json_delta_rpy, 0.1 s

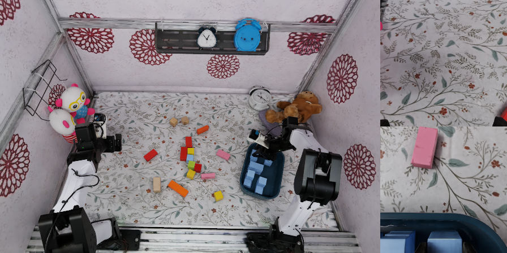R 357 -270 73, 18 55 -81, 94 -33 -2, 32. L 356 355 172, 76 -1 -65, -1 -100 0, 89. Camera -146 18 981, 57 1 -82, 2 -100 1

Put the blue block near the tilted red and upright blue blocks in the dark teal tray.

{"right": {"grip": 0.44}}
